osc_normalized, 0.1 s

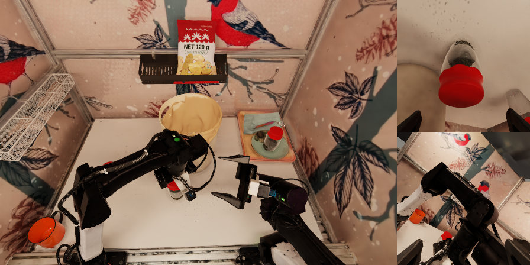R 139 -112 364, 6 95 29, 76 -23 60, 93. L 250 31 172, 20 15 -97, -51 86 3, 93. Camera -127 -40 841, 67 -3 -74, -3 -100 1

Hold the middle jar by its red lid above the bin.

[0.000, 0.000, 0.000, 0.000, 0.000, 0.000, -1.00, 0.000, 0.000, 0.000, 0.000, 0.000, 0.000, -1.00]
